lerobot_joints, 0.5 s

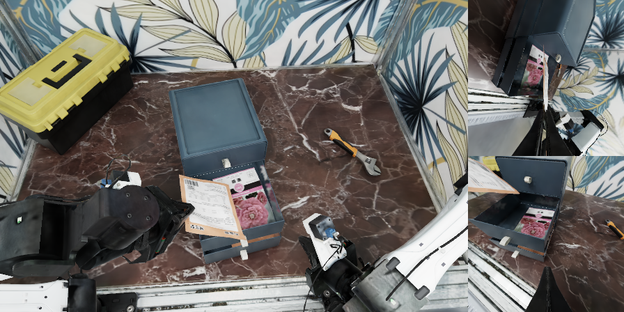R joints 122 52 32 -78 61 98, 78 -155 145, 77 40 -50, 47 -88 1, 0. L joints -81 50 58 -51 -24 -112, 112 67 260, 50 -58 -64, 43 -47 77, 2. Camera -121 1 777, 55 -4 -83, -7 -100 0
{"right_j1.pos": 122.2, "right_j2.pos": 52.0, "right_j3.pos": 31.6, "right_j4.pos": -78.2, "right_j5.pos": 61.4, "right_j6.pos": 98.1, "right_grip.pos": 0, "left_j1.pos": -80.5, "left_j2.pos": 50.5, "left_j3.pos": 58.1, "left_j4.pos": -51.5, "left_j5.pos": -23.9, "left_j6.pos": -111.7, "left_grip.pos": 3}

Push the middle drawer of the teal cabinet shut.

{"right_j1.pos": 112.9, "right_j2.pos": 42.2, "right_j3.pos": 17.8, "right_j4.pos": -29.5, "right_j5.pos": 65.9, "right_j6.pos": 54.5, "right_grip.pos": 0, "left_j1.pos": -80.5, "left_j2.pos": 50.5, "left_j3.pos": 58.1, "left_j4.pos": -51.5, "left_j5.pos": -23.9, "left_j6.pos": -111.7, "left_grip.pos": 0}
